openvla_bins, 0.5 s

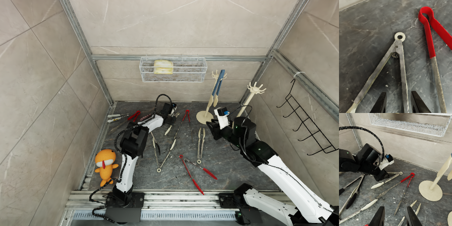R 207 46 688, -46 -39 79, 87 -37 32, 29. L 13 47 1030, 28 7 96, 89 37 -28, 32. Camera 885, 1 -64 -77

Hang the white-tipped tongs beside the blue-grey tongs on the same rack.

128 128 128 128 128 128 79 121 122 131 120 146 150 89
